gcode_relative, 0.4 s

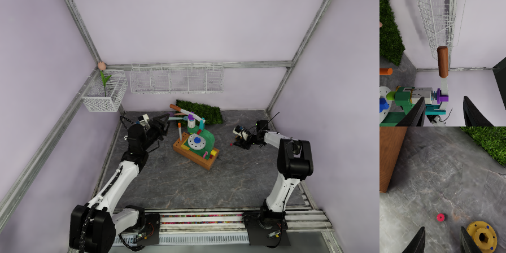R 431 -247 58, 38 61 -70, 86 -50 3, 41. L 378 155 337, 82 -57 -1, -1 -3 100, 45. Camera -113 59 888, 63 -1 -78, -2 -100 0

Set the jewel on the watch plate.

T1 G91 G1 X0.3 Y0.3 Z0.2 A0.2 B-0.2 C0.2 S39.8
T2 G91 G1 X0.0 Y0.0 Z0.0 A0.0 B0.0 C0.0 S46.2
